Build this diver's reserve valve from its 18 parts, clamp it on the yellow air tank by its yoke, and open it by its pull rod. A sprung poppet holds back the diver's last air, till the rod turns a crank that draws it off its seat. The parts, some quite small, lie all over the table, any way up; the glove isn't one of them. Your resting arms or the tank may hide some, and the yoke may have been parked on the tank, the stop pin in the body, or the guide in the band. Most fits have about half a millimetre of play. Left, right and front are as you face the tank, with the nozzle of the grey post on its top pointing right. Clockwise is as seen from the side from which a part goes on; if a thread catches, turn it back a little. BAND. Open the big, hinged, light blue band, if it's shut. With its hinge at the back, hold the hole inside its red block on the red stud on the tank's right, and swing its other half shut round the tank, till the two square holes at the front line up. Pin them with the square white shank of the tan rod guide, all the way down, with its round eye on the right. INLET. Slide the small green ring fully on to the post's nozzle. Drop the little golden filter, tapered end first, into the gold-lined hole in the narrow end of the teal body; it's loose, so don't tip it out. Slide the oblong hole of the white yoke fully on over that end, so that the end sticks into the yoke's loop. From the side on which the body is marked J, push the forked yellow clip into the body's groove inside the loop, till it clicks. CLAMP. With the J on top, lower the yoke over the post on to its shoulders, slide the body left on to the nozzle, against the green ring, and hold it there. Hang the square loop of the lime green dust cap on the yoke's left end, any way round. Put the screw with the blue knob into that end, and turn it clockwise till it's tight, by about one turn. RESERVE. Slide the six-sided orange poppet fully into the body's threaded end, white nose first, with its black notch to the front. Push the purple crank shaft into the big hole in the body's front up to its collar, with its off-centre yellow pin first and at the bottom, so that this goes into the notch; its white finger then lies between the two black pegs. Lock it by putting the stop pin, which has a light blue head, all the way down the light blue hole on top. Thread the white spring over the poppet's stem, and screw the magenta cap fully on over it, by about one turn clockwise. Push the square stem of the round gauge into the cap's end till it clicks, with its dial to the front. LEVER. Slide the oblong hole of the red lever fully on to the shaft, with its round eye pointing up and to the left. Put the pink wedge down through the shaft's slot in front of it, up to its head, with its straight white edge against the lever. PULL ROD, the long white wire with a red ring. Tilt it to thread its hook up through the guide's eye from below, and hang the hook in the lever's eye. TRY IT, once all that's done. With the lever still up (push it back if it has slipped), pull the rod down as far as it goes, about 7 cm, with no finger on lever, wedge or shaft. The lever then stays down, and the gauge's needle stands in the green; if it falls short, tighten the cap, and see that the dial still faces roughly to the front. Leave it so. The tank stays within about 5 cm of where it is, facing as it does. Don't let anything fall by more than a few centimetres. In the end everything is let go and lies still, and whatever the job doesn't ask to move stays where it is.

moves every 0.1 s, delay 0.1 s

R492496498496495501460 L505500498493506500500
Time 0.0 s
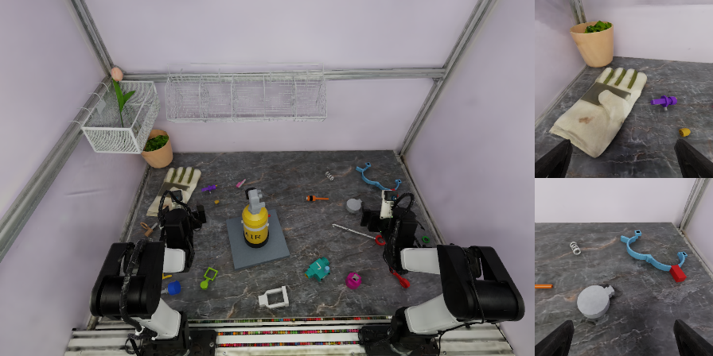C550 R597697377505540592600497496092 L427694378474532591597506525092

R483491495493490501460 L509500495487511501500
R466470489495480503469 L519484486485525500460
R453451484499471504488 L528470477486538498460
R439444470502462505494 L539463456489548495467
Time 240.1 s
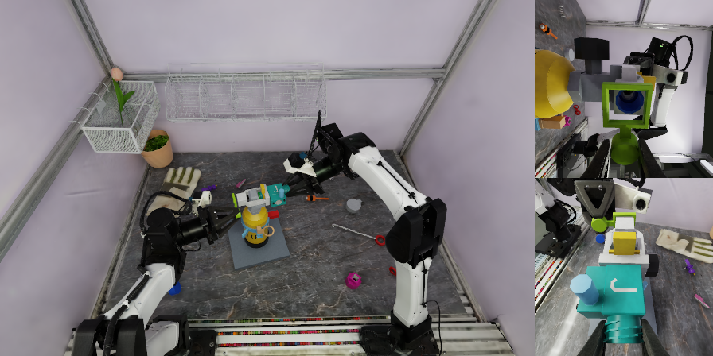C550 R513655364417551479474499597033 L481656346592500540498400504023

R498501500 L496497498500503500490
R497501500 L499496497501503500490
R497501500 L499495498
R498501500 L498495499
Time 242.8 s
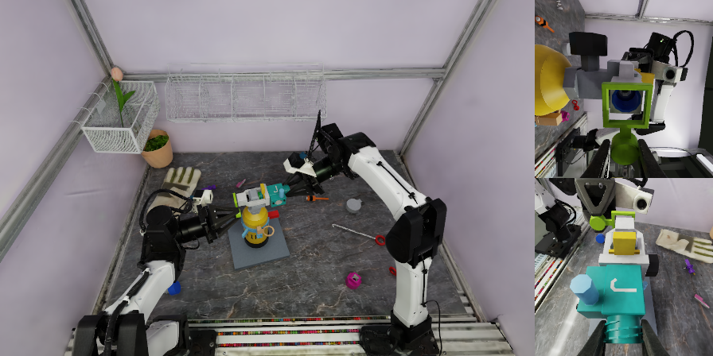C550 R513655364417551479474499597033 L482655346593500536498400504023

R497501500
R498501500
R498501500
R498501500 L502499500
R498501500 L503499501501500499490
R498501500 L505499501
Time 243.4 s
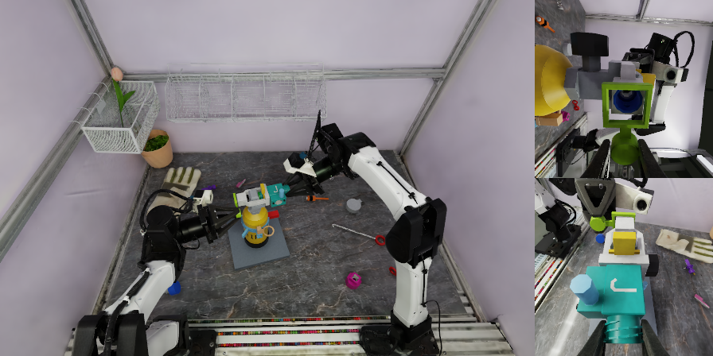C550 R513655364417551479474499597033 L482656346593500536498400505023

R498501500 L505498502
R498501500 L507498502
R498501500 L509498503
R497501500 L500500500500500500490
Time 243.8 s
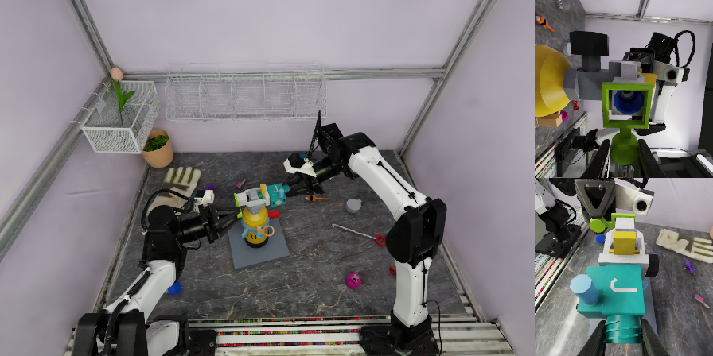C550 R513655364417551479474499597033 L483656346593500536498400505023

R496501500 L500500500
R496501500
R496501500
R496501499 L497500499
R496501500 L494501499
R496501500 L493502499
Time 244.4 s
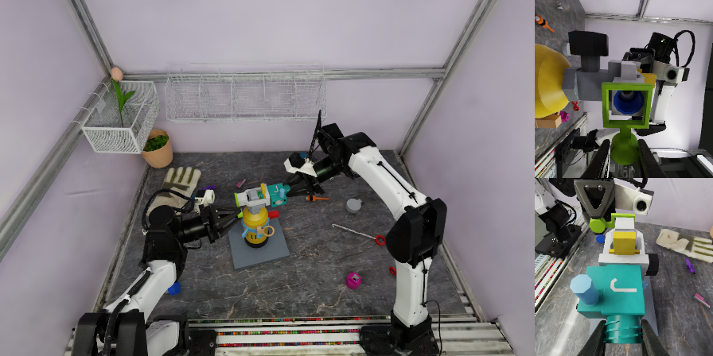C550 R513655364417551479474499597033 L483656346593500536498400505023

R497501500 L494500499501501501490
R498501500 L493499500502502501490
R498501500 L494499500
R498501500 L496499500
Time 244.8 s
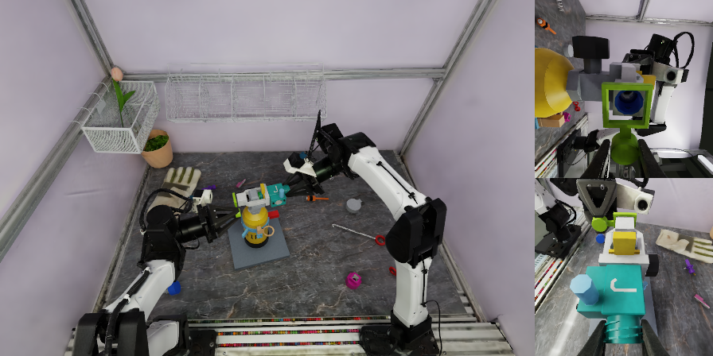C550 R513655364417551479474499597033 L481656347593500537498400504023

R498501500 L498499498
R498501500 L498498498
R498501500 L498498498
R498501500 L498498499
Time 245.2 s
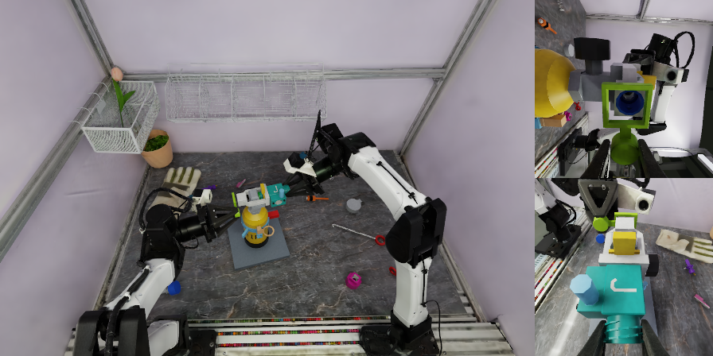C550 R513655364417551479474499597033 L481656347593500536499400504023

R498501500 L499498499
R498501500 L499498499
R498501500
R498501500
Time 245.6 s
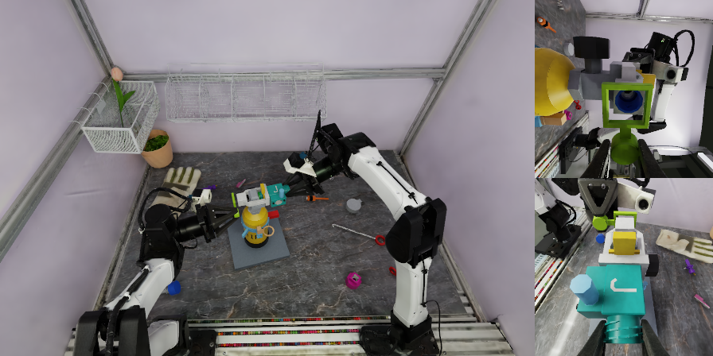C550 R513655364417551479474499597033 L481656346594500535499400504023

R498501500
R498501500
R497501499 L503499501
R496501499 L506499501
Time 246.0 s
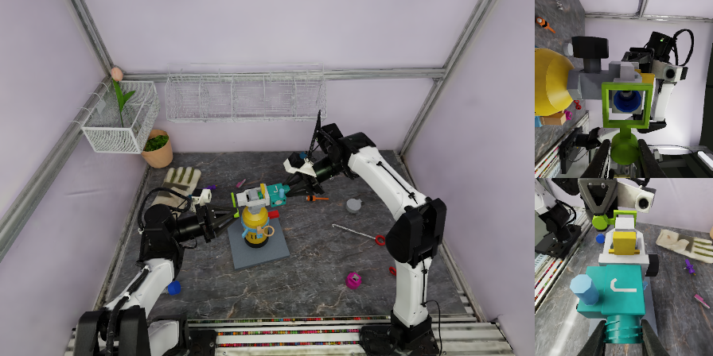C550 R513655364417551479474499597033 L480656346594500535499400503023

R496501499 L507499501
R496501499 L505500501
R496501499 L503501502
R496501499 L502501502
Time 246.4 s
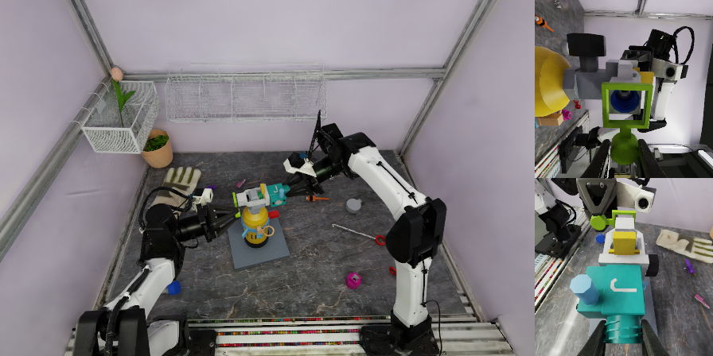C550 R513655364417551479474499597033 L481655346594500534499400502023

R496501499 L502501502
R496501499 L502501502
R496501499
R496501499
